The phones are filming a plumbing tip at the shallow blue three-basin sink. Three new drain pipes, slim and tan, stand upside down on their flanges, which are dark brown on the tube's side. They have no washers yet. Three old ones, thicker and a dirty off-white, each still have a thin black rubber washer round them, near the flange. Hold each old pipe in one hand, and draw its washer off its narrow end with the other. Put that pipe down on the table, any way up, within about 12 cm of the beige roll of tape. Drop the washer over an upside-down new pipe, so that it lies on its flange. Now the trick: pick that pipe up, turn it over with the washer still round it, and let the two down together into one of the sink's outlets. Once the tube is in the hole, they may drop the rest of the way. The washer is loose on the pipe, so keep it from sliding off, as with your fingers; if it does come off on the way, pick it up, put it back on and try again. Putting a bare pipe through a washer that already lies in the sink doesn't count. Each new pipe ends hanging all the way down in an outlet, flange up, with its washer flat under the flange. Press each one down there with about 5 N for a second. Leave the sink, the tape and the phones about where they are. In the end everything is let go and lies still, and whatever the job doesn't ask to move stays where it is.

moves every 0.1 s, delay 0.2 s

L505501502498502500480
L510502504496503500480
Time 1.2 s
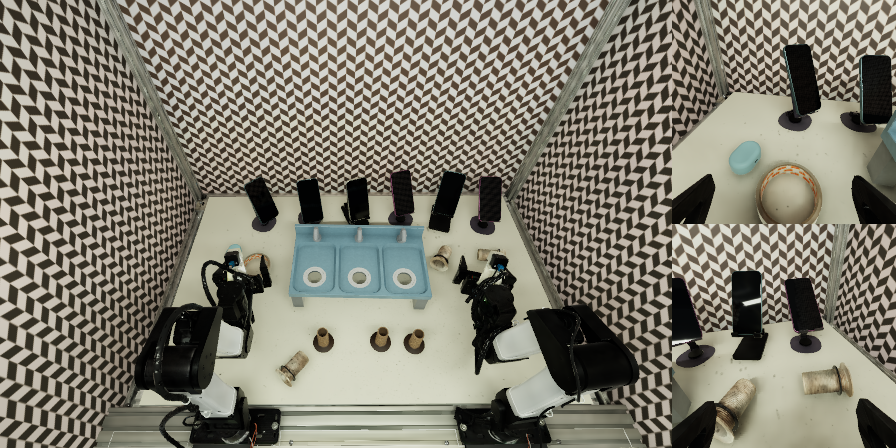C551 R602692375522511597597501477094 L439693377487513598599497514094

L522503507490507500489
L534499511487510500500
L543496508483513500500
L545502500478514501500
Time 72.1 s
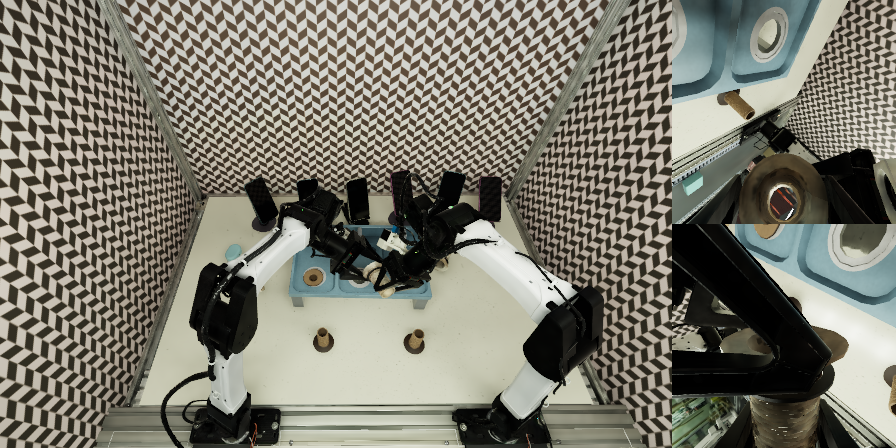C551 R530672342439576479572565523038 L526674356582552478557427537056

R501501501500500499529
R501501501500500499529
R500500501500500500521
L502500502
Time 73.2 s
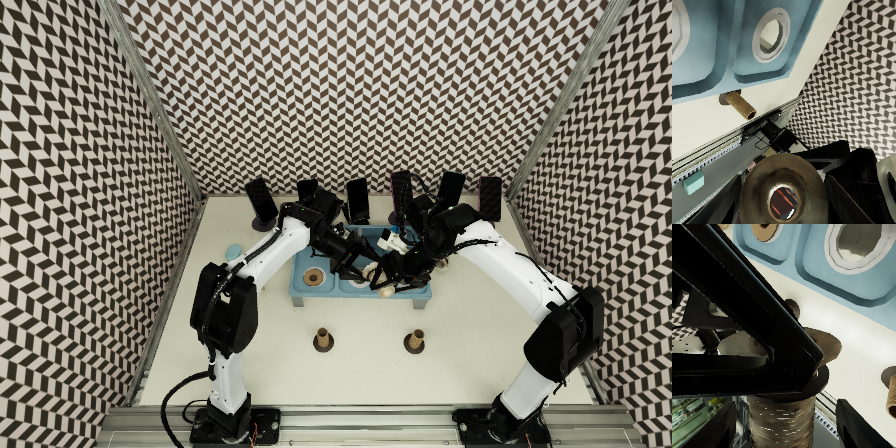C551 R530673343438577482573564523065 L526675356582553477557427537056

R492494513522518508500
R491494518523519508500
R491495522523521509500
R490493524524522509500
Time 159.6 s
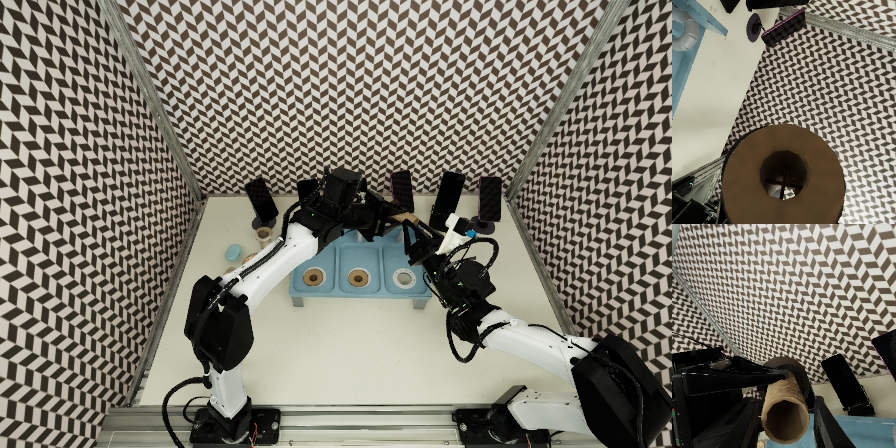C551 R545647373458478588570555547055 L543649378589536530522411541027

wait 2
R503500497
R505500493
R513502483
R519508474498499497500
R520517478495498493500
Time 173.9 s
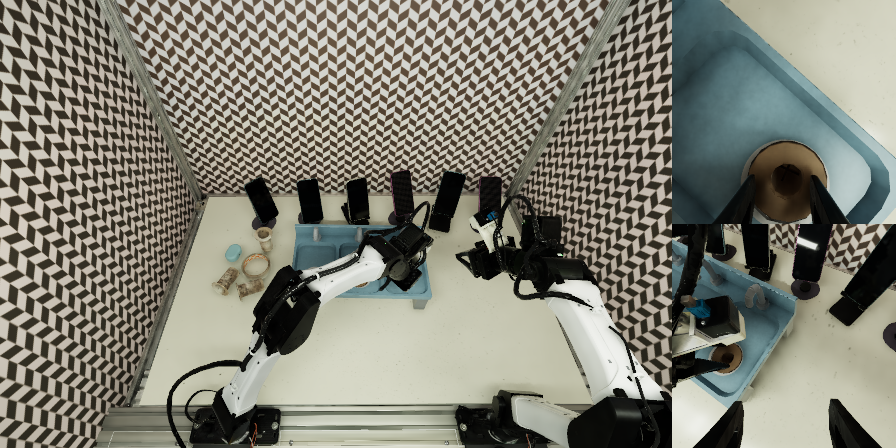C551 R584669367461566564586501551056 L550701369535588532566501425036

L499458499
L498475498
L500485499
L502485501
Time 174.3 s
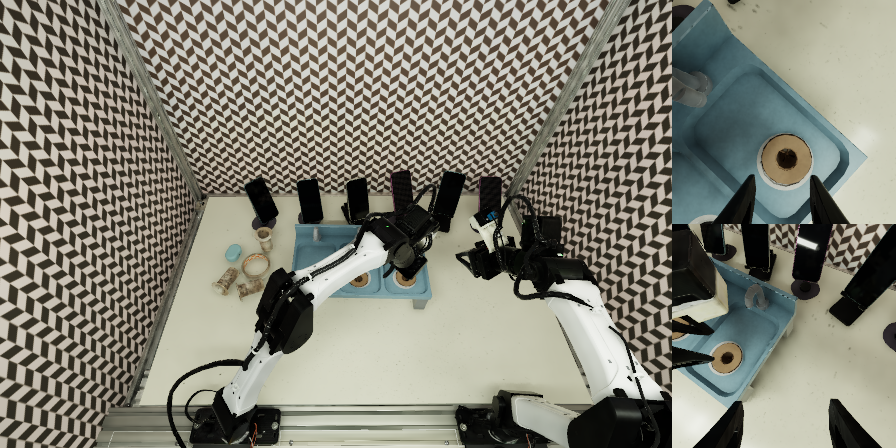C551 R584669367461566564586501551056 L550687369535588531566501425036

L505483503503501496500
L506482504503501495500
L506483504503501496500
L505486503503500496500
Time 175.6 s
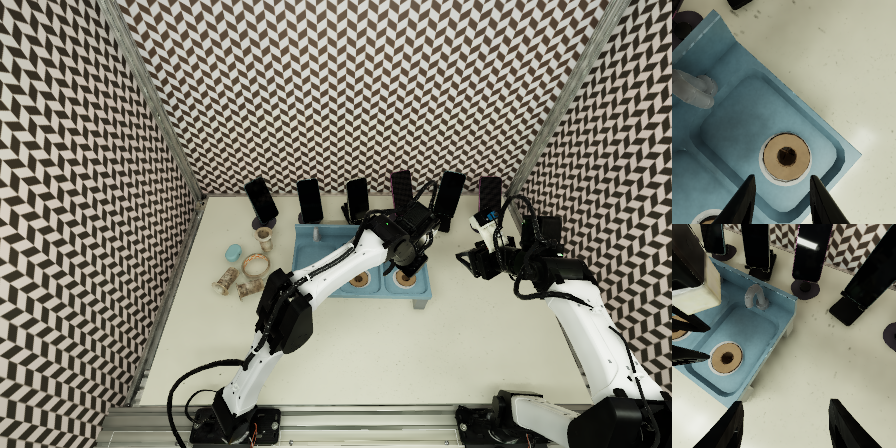C551 R584669367461566564586501551056 L551685369536587532566501425036

L500495500
L500495499
L500495499
L500496500
L500498500
hold
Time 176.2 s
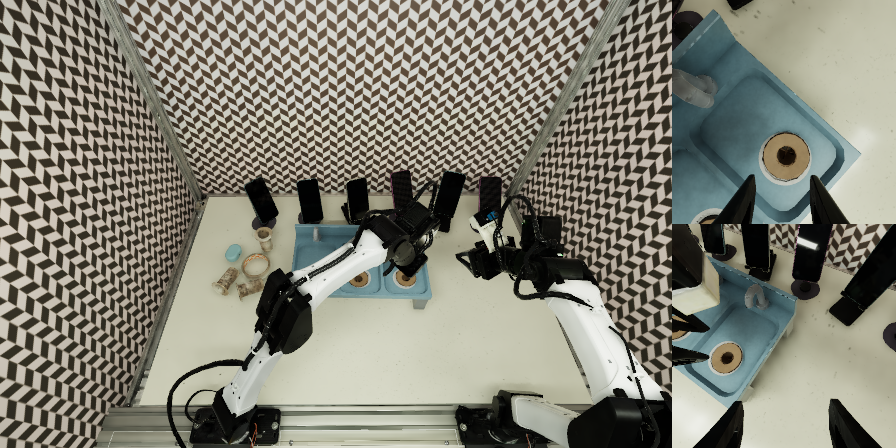C551 R584669367461566564586501551056 L551684369537587533566501425036

hold
hold
R497502500498500499524 L493497502
R494505500496500498524 L486493504500499499500
R490509501493501496513 L473487507501497498500
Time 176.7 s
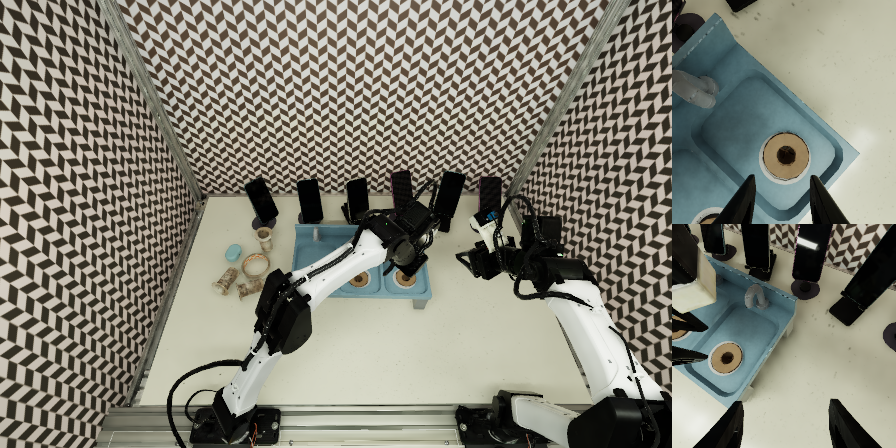C551 R584669367461566564586501551061 L551684369537587533566501425036

R487513501489501494500 L463481508503497497500
R487515503488502493500 L459478513504496496500
R490515503487504493500 L458478513505496496500
R491516501487504492500 L460483510504496496500
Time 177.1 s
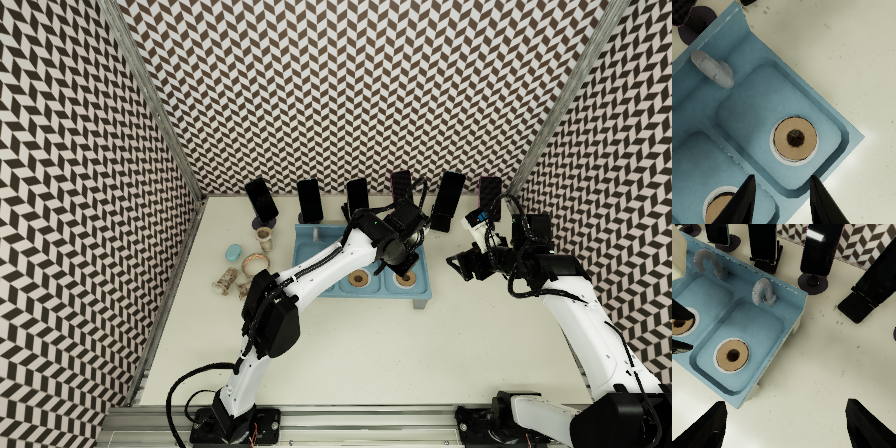C551 R579671367461570560585501553080 L543680369536587534568500427036

R490516501487504492500 L460488506504497496500
R494513500490504493500 L471493506503498497500
R494514500490504493500 L471494505503498497500
R493514500489504492500 L469494503504498496500
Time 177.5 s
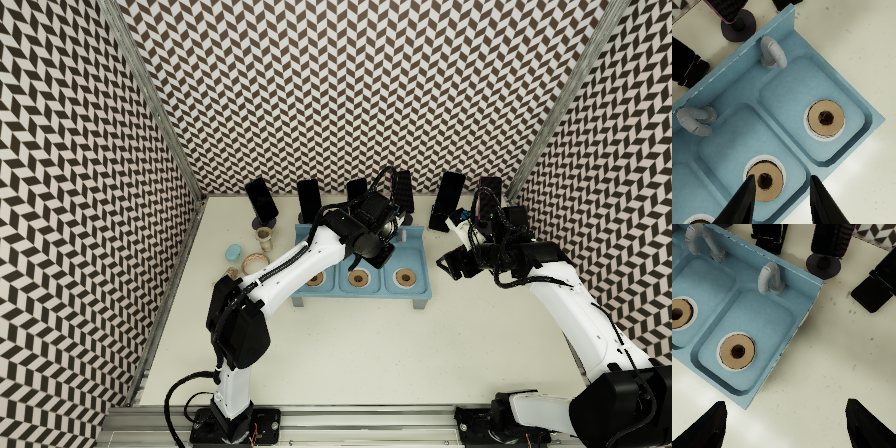C551 R575675367466578552585502553080 L529674370537584540572501431036

R489515501488504491500 L461496500503498497500
R492513501490503493500 L469495502503498497500
R493514499489504492500 L470493503505498496500
R493514499489504492500 L469498502504498497500
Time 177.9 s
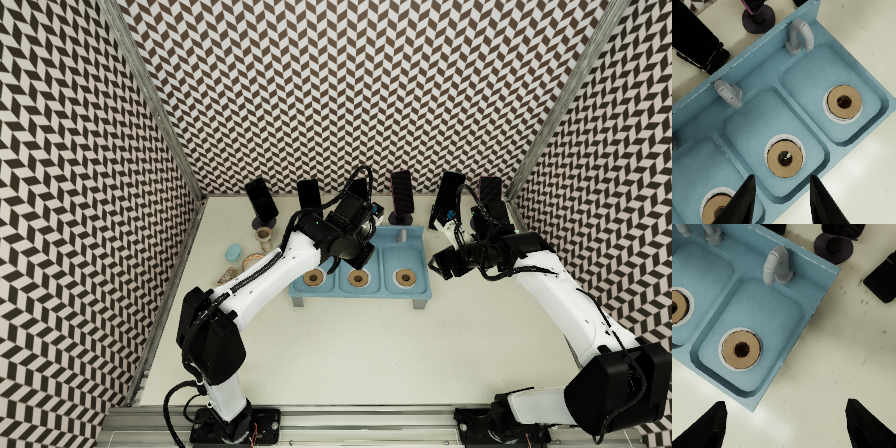C551 R570679368471585543585502553080 L515670369537581545576501435036

R489515500488503491500 L461503499503498497500
R493514498489503492500 L470501503503498497500
R494514497489503492500 L471500506504499497500
R493514497488503491500 L470501508503499497500
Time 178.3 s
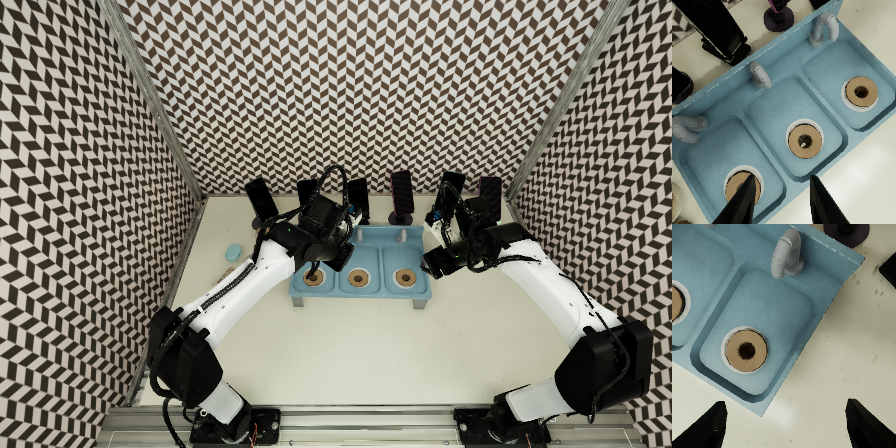C551 R567682368475590537585502552080 L505669368537579548578501438036

R489516498487503491500 L463504508502499497500
R492515497489503492500 L470503508502499497500
R494516495489503491500 L471501506503500497500
R494515494488503491500 L471502505503500496500
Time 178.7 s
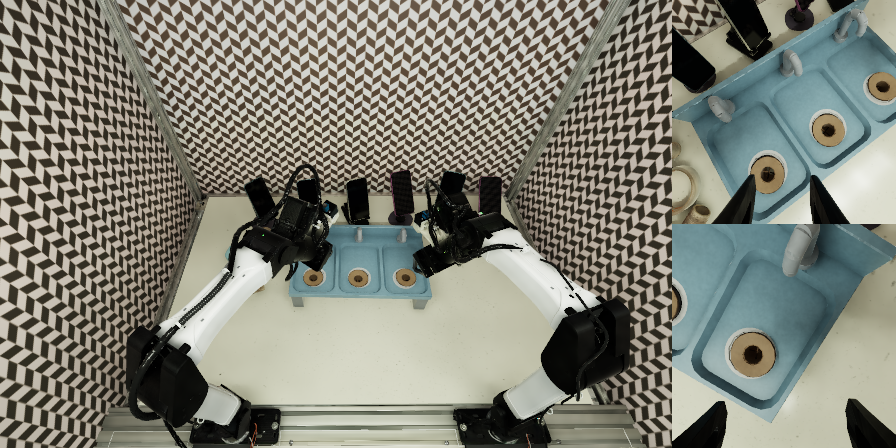C551 R562686369480594528586503551080 L491669370536576553582500443036

R490515496487502490500 L464503505503500496500
R493515495489502491500 L470502506503500497500
R494516493488502491500 L472502503504500497500
R494516492487502490500 L471503501504501496500
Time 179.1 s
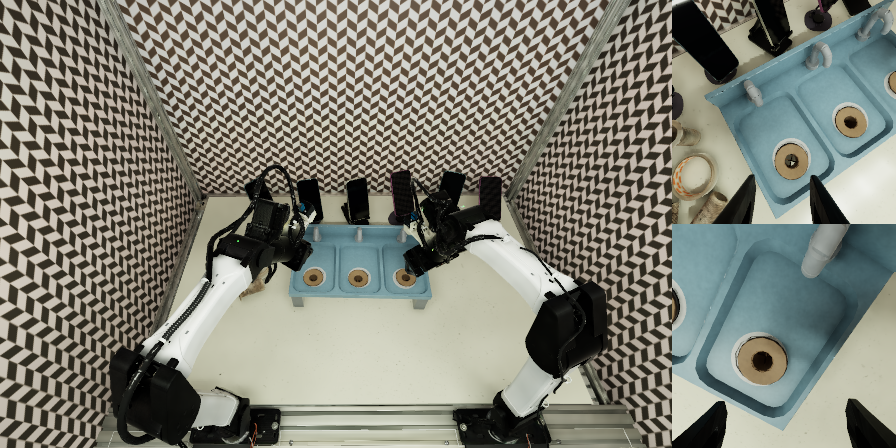C551 R557689369485597519586504550080 L479668370536574557585500447036

R492515495487502490500 L467504499504500496500
R493516493488501490500 L470501501504500497500
R497515490488501490500 L479501500504502497500
R499512490490501491500 L485502499504503497500
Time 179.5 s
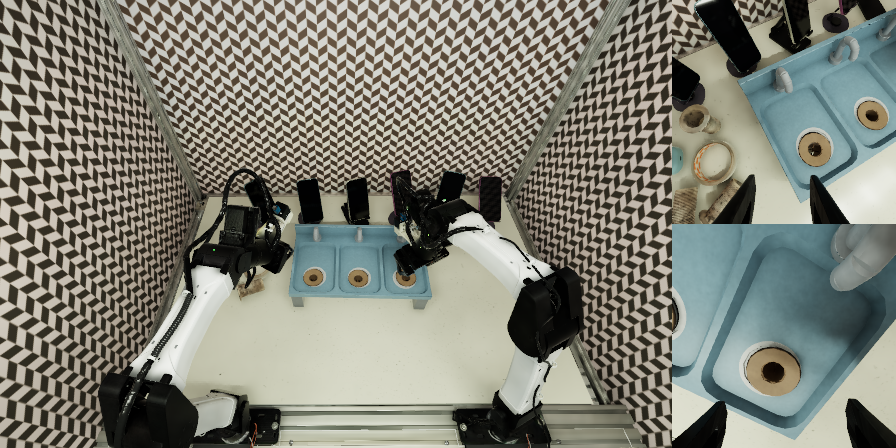C551 R554691370489599512587504549080 L469668369535571561587499450036

R500511492491501491500 L485504499503502497500
R501511491491501492500 L487504500503502498500
R501510491492501492500 L491503501503502498500
R502510491492501492500 L493503502502502498500
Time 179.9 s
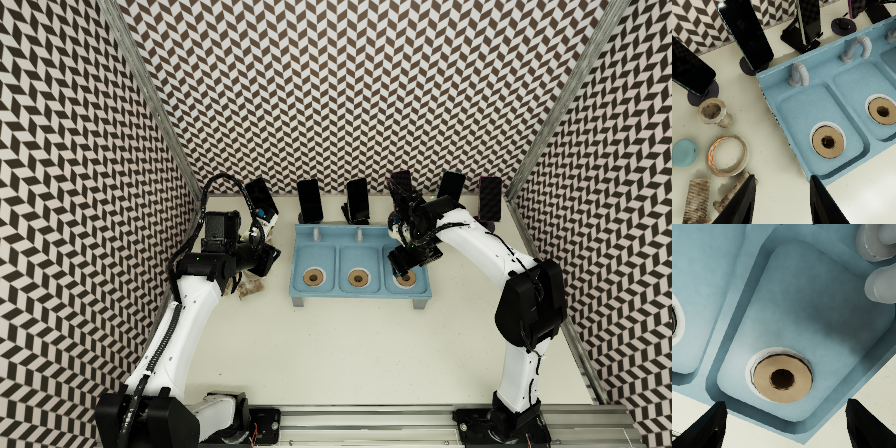C551 R552694370492599506587504549080 L463668368536568564588499452036

R501509492493500493500 L493504502502502498500
R503508492494500493500 L495503502502502498500
R503508492494500493500 L495504501
R502508492494500493500 L495503501
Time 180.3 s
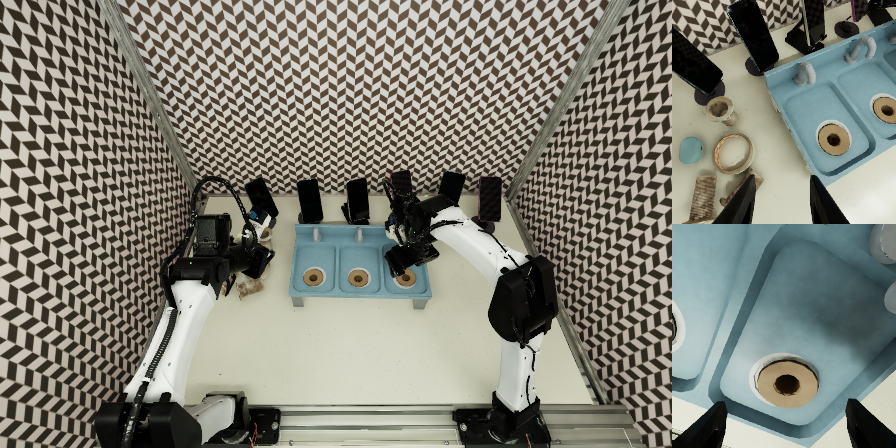C551 R550695370493600504588504548080 L460668367536567566588500453036

R502508493494500493500 L495503502501502499500
R503508492494500493500 L497505503
R505508492495500493500 L500506502
R505507492495500494500 L500505503
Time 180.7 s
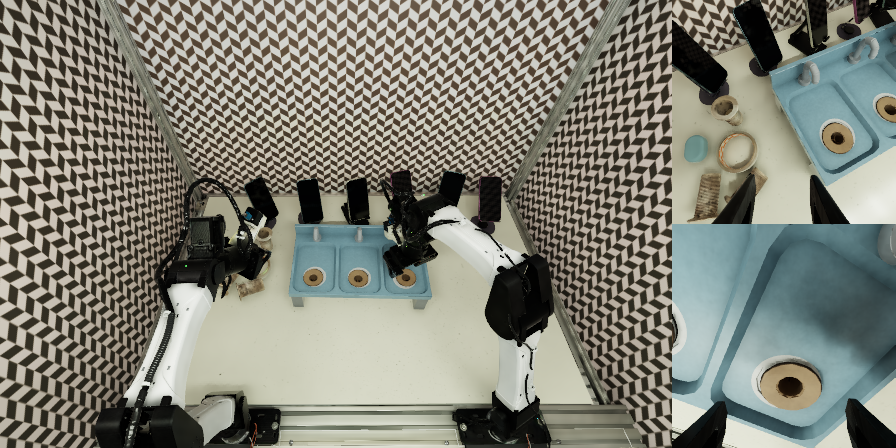C551 R550695370494600502588504548080 L458667367535566567588500453036

R505506493495500494500 L500505503
R505506492495499494500 L500504503
R504506493496499495500 L500504503
R503504495497500496500 L501504503
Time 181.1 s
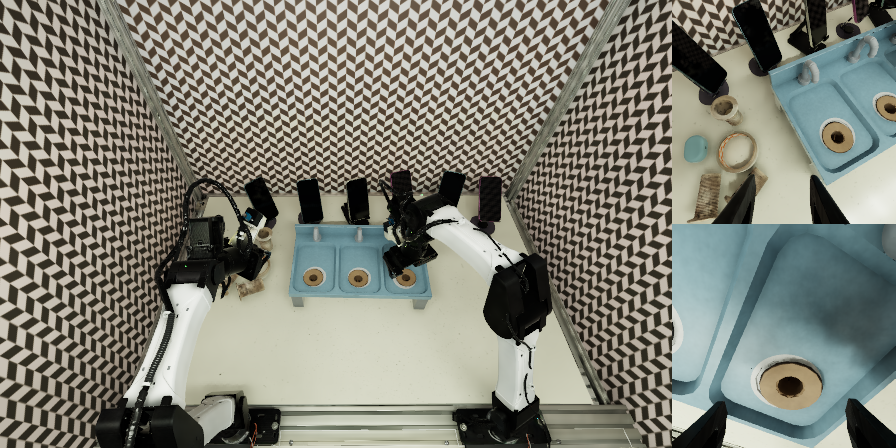C551 R550696369497600500588503548080 L457667366536565567588500452036

R503502497 L501504502
R502501499 L500504502
L500503500
hold
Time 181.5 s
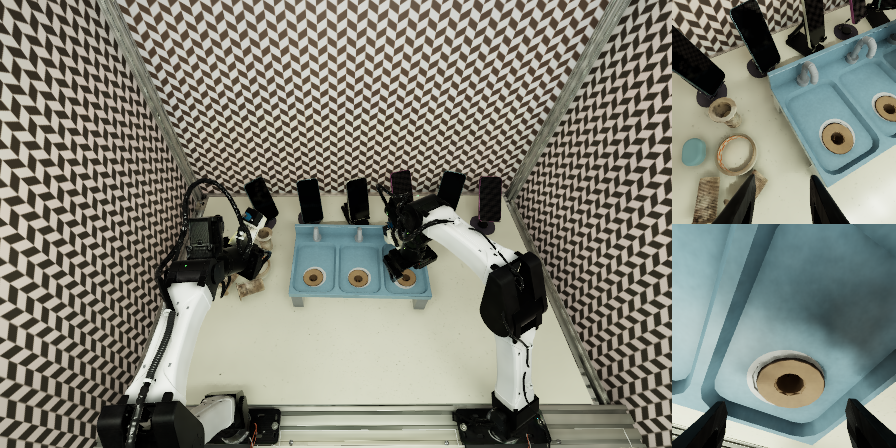C551 R551697368500600497588501548080 L458668367538565566587499451036

hold
hold
hold
R499502500
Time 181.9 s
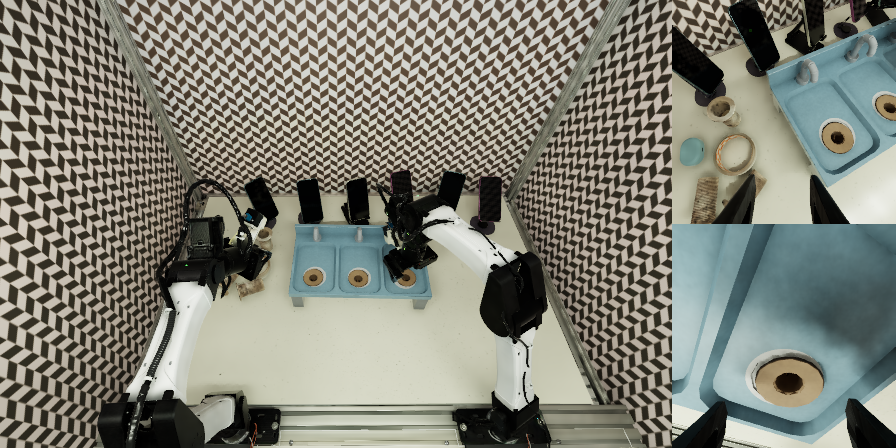C551 R551697368500600497588501548080 L458669367538565566587499451036

R498505499
R497508498
R497511498
R497512497
R497510498
R497510499
R498509500
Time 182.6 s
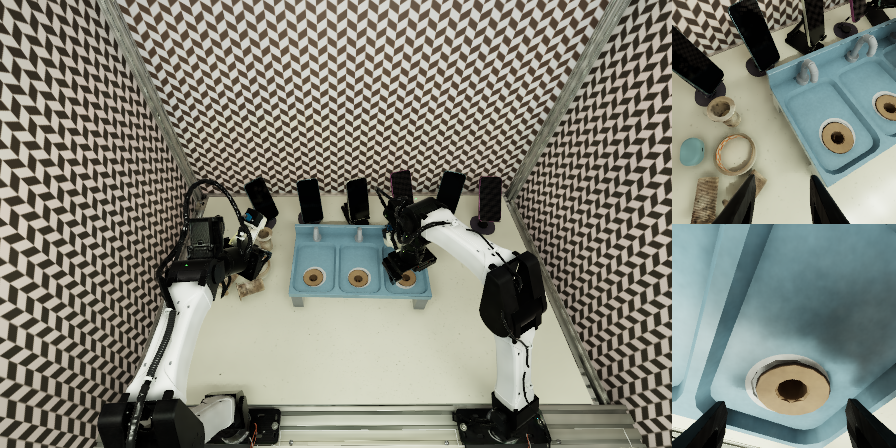C551 R550699367501600497588501547080 L458669367538565566587499451036

R498509500
R499510500
R499508500
R499506500
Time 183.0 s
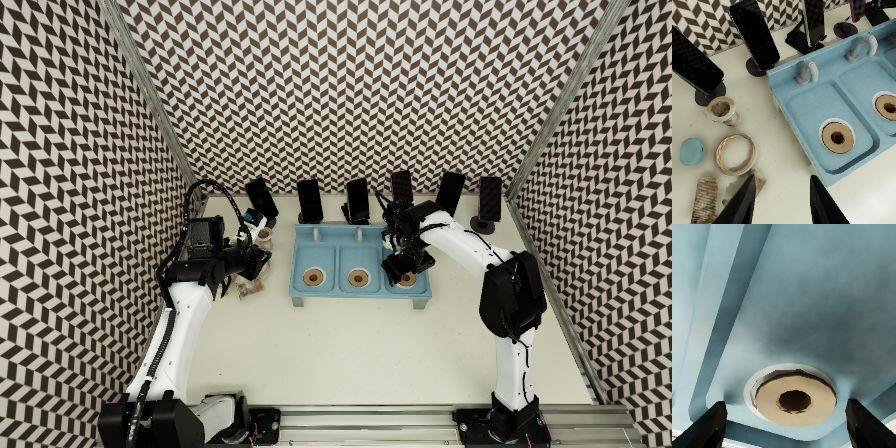C551 R550702367501600497588501547080 L458669367538565566587499451036

R498504500
R499504500
R500500500
hold
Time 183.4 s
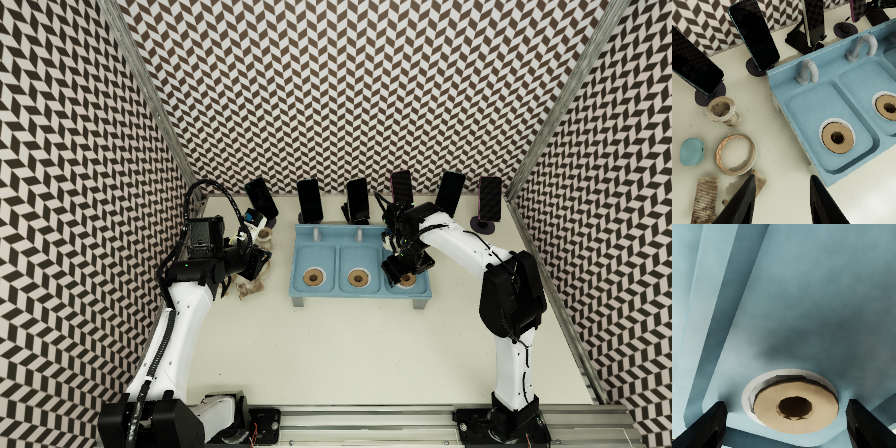C551 R550703367501600497588501547080 L458669367538565566587499451036

R500499500
hold
R499499500500500500477
R499499501500500501477
R499499501500500501487
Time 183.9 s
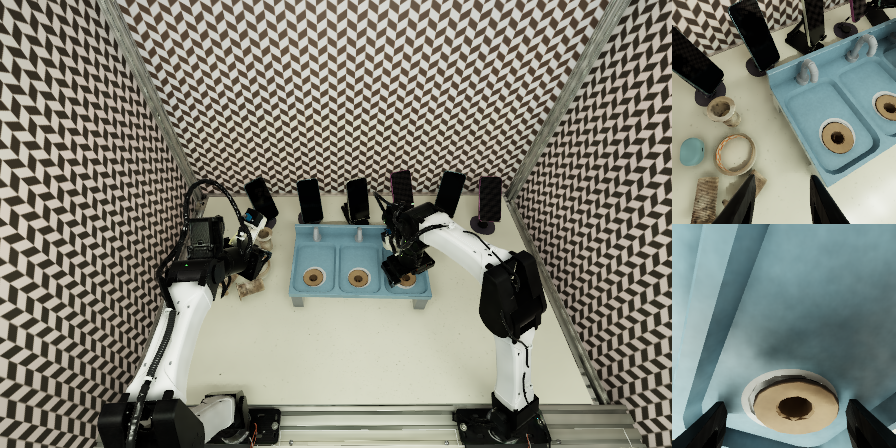C551 R550703367501600497588500547069 L458669367538565566587499451036

hold
hold
hold
hold
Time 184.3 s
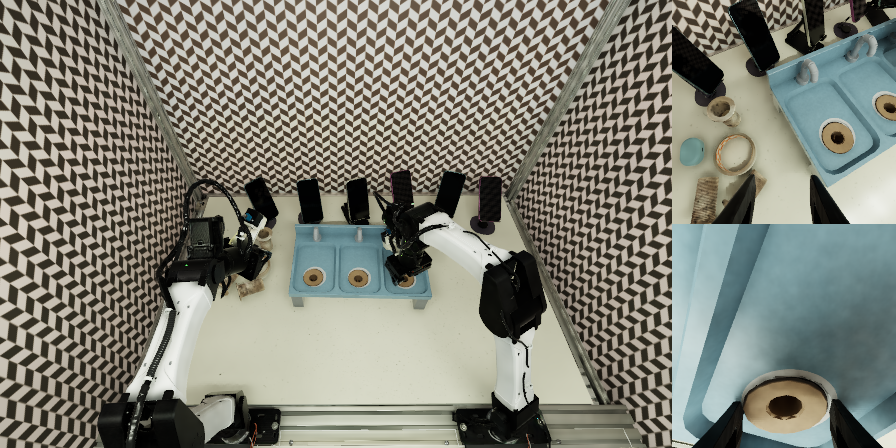C551 R550702367501600498588500547057 L458669367538565566587499451036

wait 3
R501499501
R502499502
R502499501
R501499501501500500500
hold
hold
R501493500502500501500
R501488500503500501500
R501487500503500501500
R501487500503500501500
R501487500503500502500
R501487500503500502500
R501487500503500502500
R501487500503500501500
R501487500503500501500
R501488500503500501500
R501491500
R501496499
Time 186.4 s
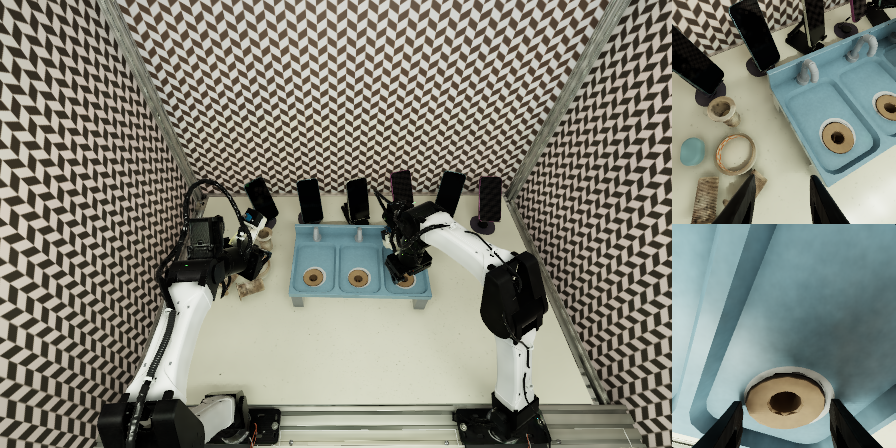C551 R550700368500600500588500547057 L458669367537565566587499451036

hold
R501502499
R501502499
R501502499
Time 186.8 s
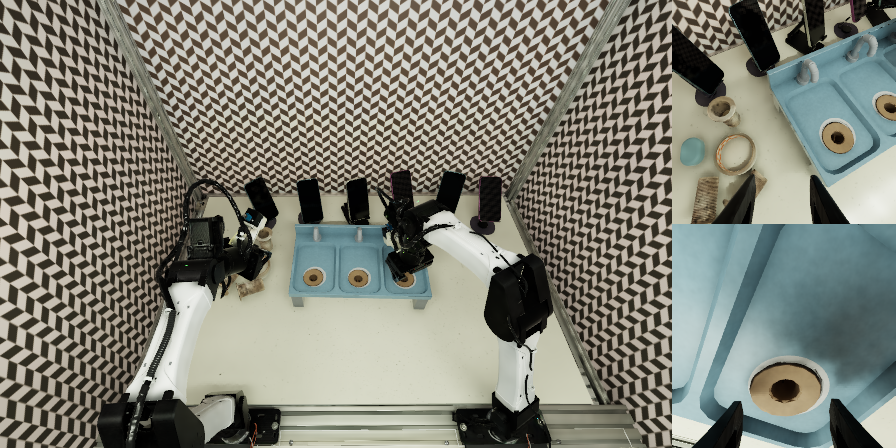C551 R550699368499600501588500547057 L458669367537565566587499451036

R500502500
R500502500
R500502500
R500502500
R500502500
R500502500
R500502500
R500502500
R500502500
R500502500
R500502500
R500502500
R500502500
R500502500500500500479
R500502500500500500479
R500505499499500500489
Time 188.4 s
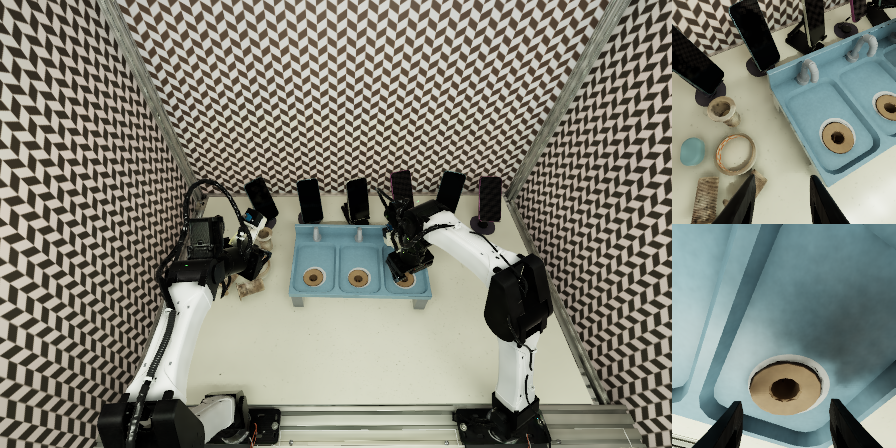C551 R550699367499600501588500547047 L458669367537565566587499451036

R499507499498500499500
R499510498497499499500
R499512497496499499500
R499512497496499499500
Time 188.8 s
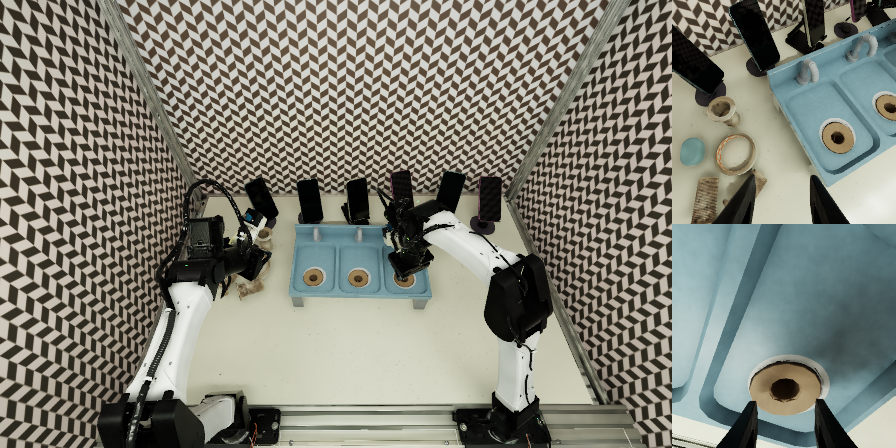C551 R550699367499600501588500547036 L458669367537565566587499451036

R500510497497499499500
R500509497497499499500
R500507497
R500506497
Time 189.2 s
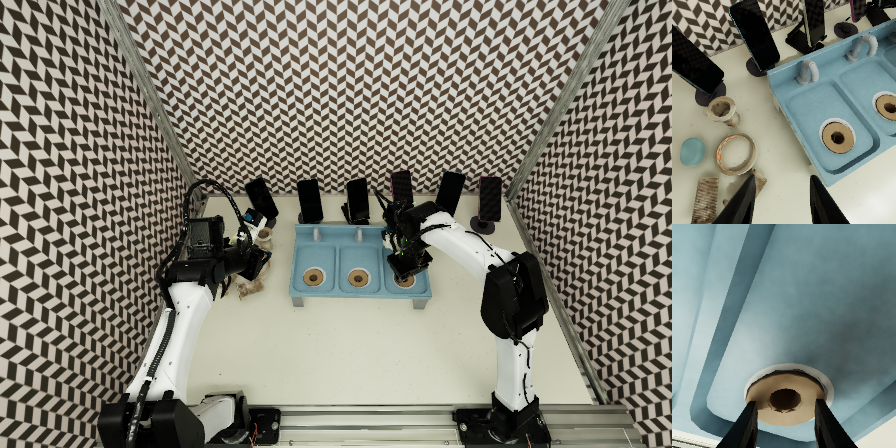C551 R550701367500600499588500547036 L458669367537565566587499451036

R500505497
R500505497
R500505497
R500504497
R500504497
R500504497
R500504497
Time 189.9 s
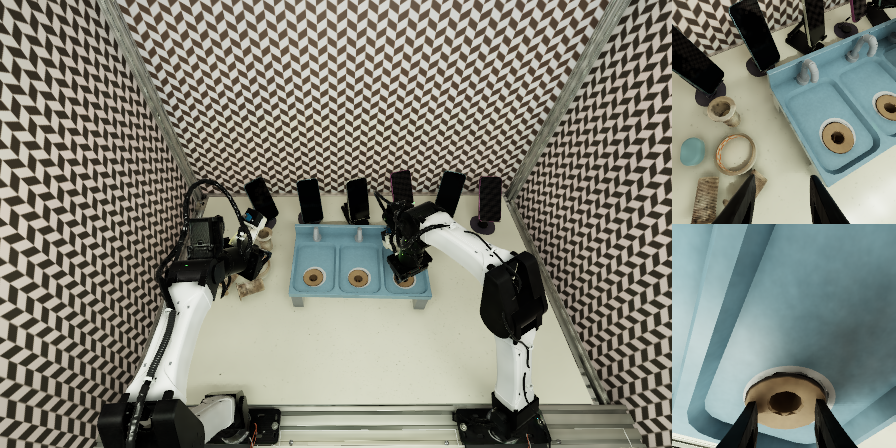C551 R550702367501600498588501548036 L458669367537565566587499451036

R500504498
R500504498
R500503498
R500503498
R500503498
R501503498
R501503498
R501503498
R500503498
R500503498
R500503498
R501503498
R501503498
R501503498
R500503498
R500495498
R500487499
R500466499500500500500
R500446500
R499438502503500501500
R501441500503500501500
R504463494
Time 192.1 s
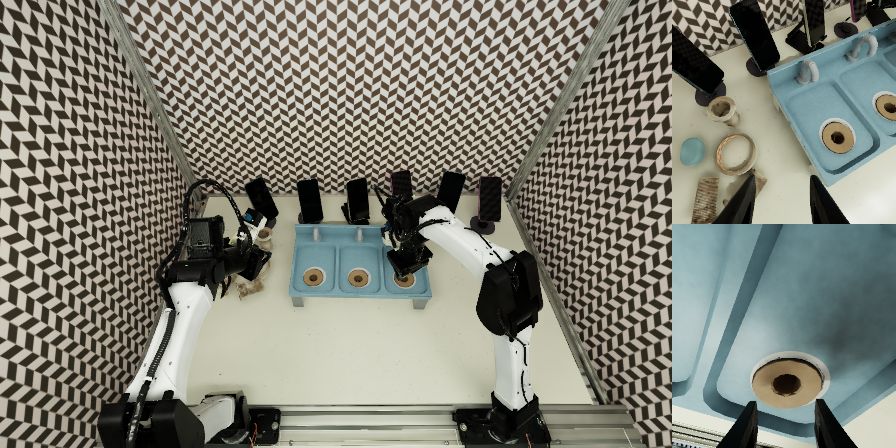C551 R549692369500600498588501548036 L458669367537565566587499451036

R506481492
R505490494
R502490499
R500488501503500501500
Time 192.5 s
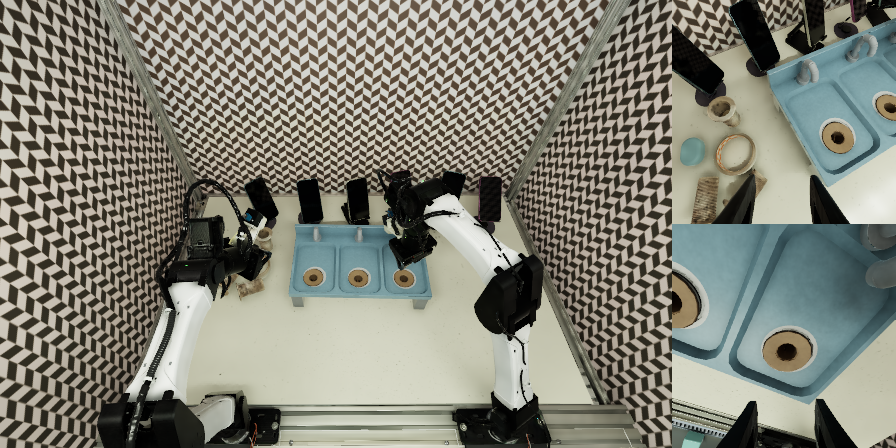C551 R550685367501600496588501548036 L458669367537565566587499451036

R500488502504500501500
R500489503504500501500
R500490503504501501500
R500491502503501501500
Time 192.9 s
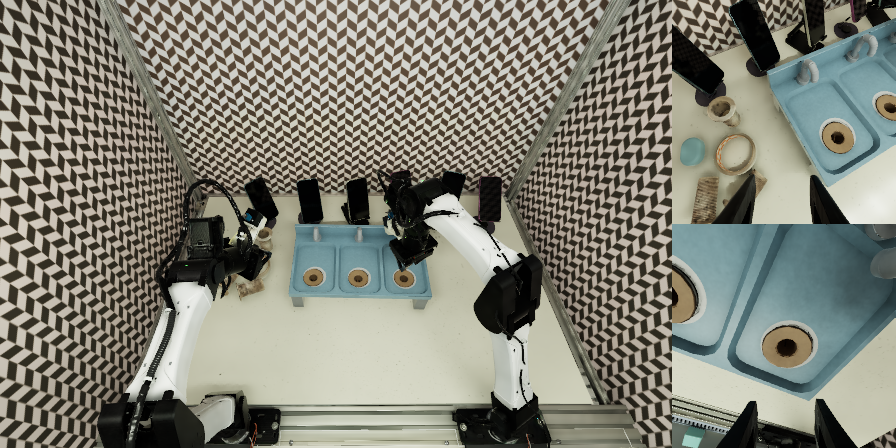C551 R550685367501600495588501548036 L458669367537565566587499451036

R501492501
R501494500
R501495500
R500495499
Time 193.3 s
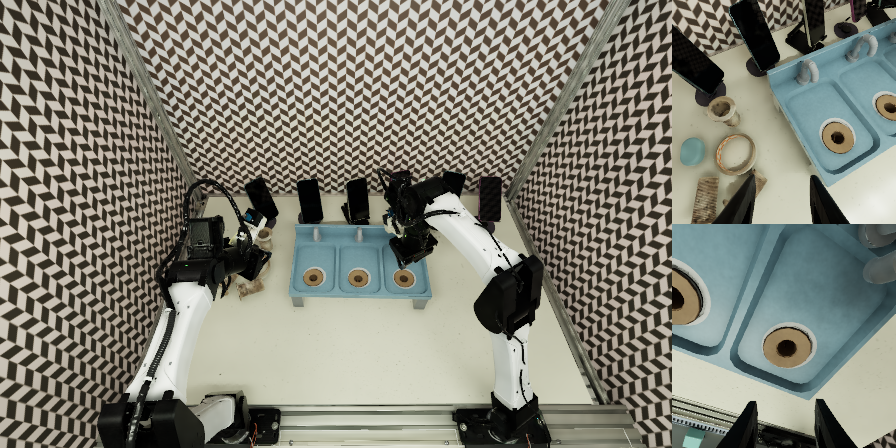C551 R550684367501600496588501548036 L458669367537565566587499451036

R500496500
R500496500
R500498500
hold
hold
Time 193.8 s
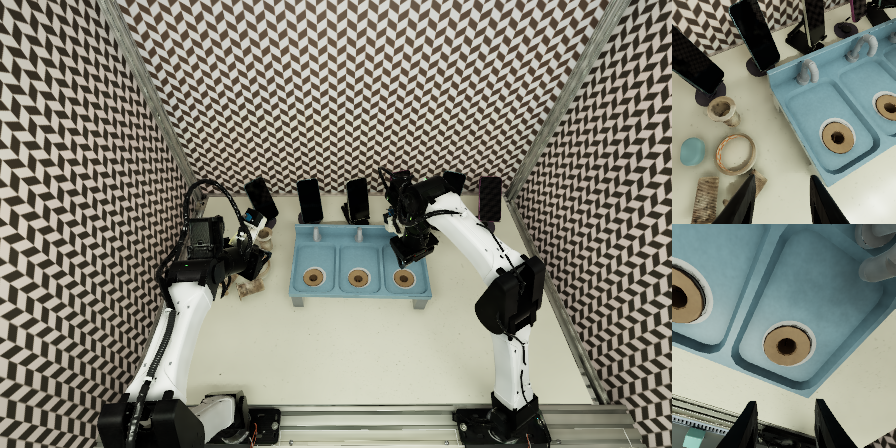C551 R550683367500600497588501548036 L458669367537565566587499451036

hold
hold
hold
hold
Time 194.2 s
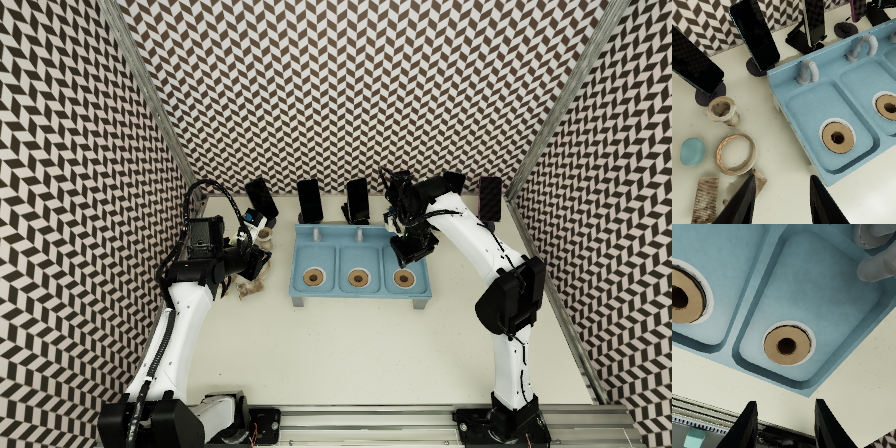C551 R550683367500600497588501548036 L458669367537565566587499451036

hold
hold
hold
hold
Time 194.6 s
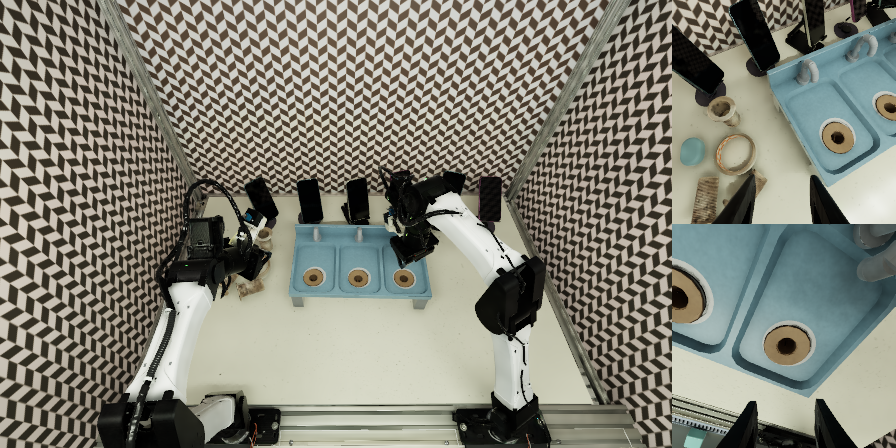C551 R550683367500600497588501548036 L458669367537565566587499451036

hold
hold
hold
hold
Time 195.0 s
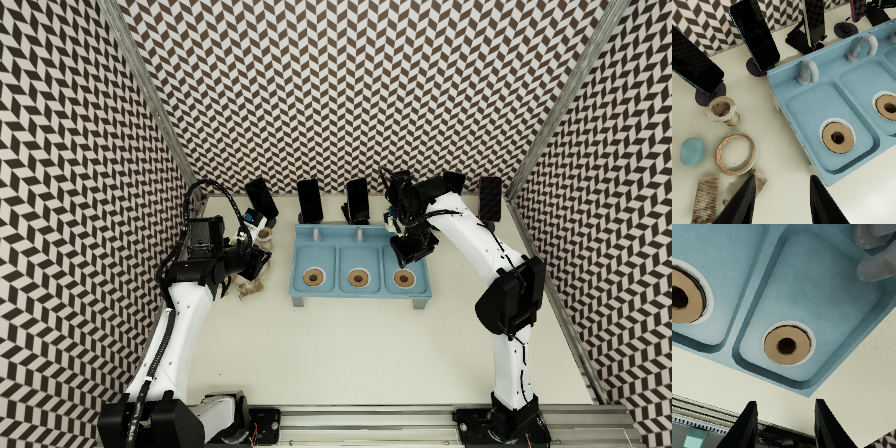C551 R550683367500600497588501548036 L458669367537565566587499451036

done
